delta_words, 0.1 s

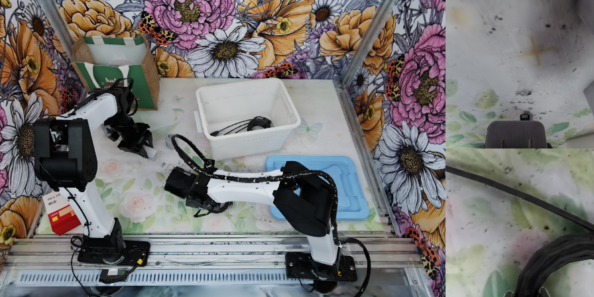R -38 814 346, -1 93 37, 99 6 -12, 16. L -237 763 490, 35 93 -9, 36 -5 93, 34. Camera 844, 2 83 55, 100 -2 0

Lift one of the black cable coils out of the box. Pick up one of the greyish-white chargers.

R right 14 down 11 near 5 tipnear 1 tipright 4 close 16 L right 0 close 34
